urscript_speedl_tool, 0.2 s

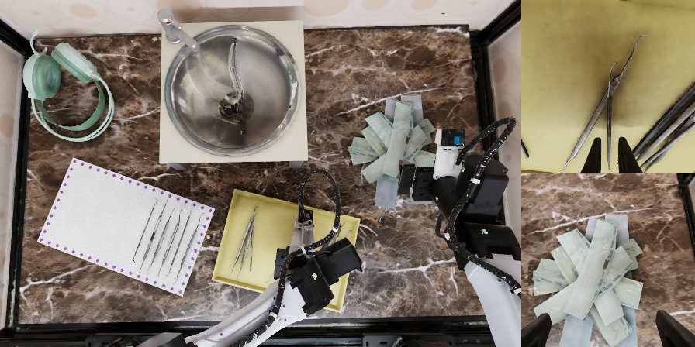R 333 771 122, -1 78 63, 100 -1 2, 94. L 67 851 -80, -1 100 9, 99 2 -12, 13. Camera 885, -2 99 13, 100 2 0

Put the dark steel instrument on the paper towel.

speedl(in_tool([0.000, 0.000, 0.000, 0.00, 0.00, 0.00]), a=5) # right
rq_move(0) # right
speedl(in_tool([-0.004, -0.002, 0.024, 0.00, 0.00, 0.00]), a=5) # left
rq_move(220) # left
